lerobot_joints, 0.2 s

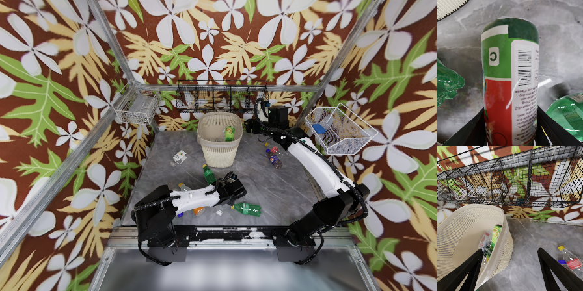R joints 20 97 100 -31 -2 13, 471 -117 338, 82 33 -47, 26 -94 -21, 86. L joints -63 96 58 -33 -13 -33, 197 11 45, 34 -16 -93, -46 -89 -2, 58. Camera -48 64 797, 63 0 -78, 0 -100 0
{"right_j1.pos": 20.5, "right_j2.pos": 96.7, "right_j3.pos": 100.2, "right_j4.pos": -30.8, "right_j5.pos": -1.9, "right_j6.pos": 13.1, "right_grip.pos": 89, "left_j1.pos": -62.8, "left_j2.pos": 95.9, "left_j3.pos": 57.5, "left_j4.pos": -33.3, "left_j5.pos": -13.4, "left_j6.pos": -33.1, "left_grip.pos": 61}

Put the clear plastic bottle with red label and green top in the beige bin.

{"right_j1.pos": 15.9, "right_j2.pos": 94.5, "right_j3.pos": 100.0, "right_j4.pos": -39.7, "right_j5.pos": -8.0, "right_j6.pos": 8.5, "right_grip.pos": 99, "left_j1.pos": -62.9, "left_j2.pos": 88.5, "left_j3.pos": 62.1, "left_j4.pos": -40.8, "left_j5.pos": -15.9, "left_j6.pos": -33.4, "left_grip.pos": 19}
